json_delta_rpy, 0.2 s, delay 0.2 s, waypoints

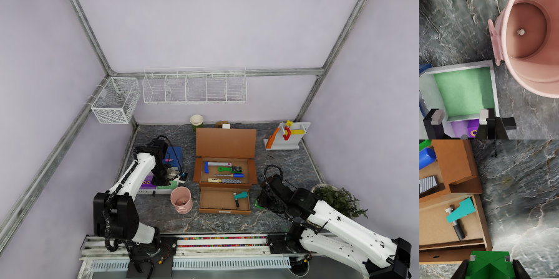R 152 -181 120, 37 20 -91, -31 -90 -32, 40. L 245 260 123, -3 -8 -100, -99 14 2, 6. Camera -115 52 888, 63 0 -77, -1 -100 -1

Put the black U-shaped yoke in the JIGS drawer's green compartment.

{"right": {"position": {"x": -0.1, "y": 0.6, "z": 0.3}, "rotation": {"roll": -0.2, "pitch": 0.0, "yaw": 0.8}, "grip": 0.00}, "left": {"position": {"x": 19.0, "y": 9.5, "z": -27.0}, "rotation": {"roll": -0.7, "pitch": -2.5, "yaw": 4.9}, "grip": 0.00}}
